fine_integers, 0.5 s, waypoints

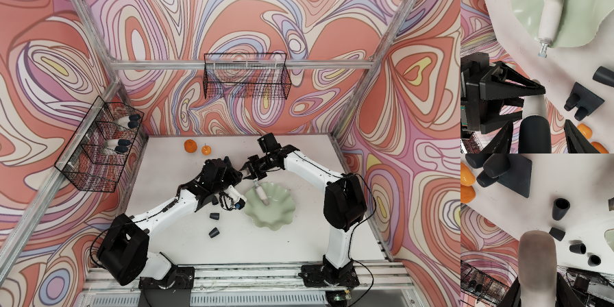R 371 7 155, 9 69 -71, -79 -39 -48, 33. L 332 39 181, 59 -56 -58, -14 64 -76, 55. Camera -119 65 896, 63 0 -78, -1 -100 -1
37053,662,15458,-21310,10867,3322,3263,33234,3915,18123,-5293,23525,-10290,5467

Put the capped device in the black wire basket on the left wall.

37053,662,15458,-21310,10867,3322,0,34462,3232,18146,-5338,23504,-10268,0
